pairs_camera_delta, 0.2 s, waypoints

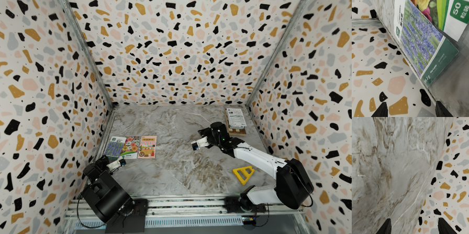R 150 109 876, -44 -9 89, -34 -91 -26, 50. L -418 258 869, -31 -33 89, 15 91 39, 50. Camera 902, 2 -64 -76

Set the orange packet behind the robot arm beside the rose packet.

R: position x=+11 y=+0 z=+3 rotation rx=-2.1 ry=+2.4 rz=+1.0 grip=-1 | L: position x=+0 y=+0 z=+0 rotation rx=+0.2 ry=-0.4 rz=+0.1
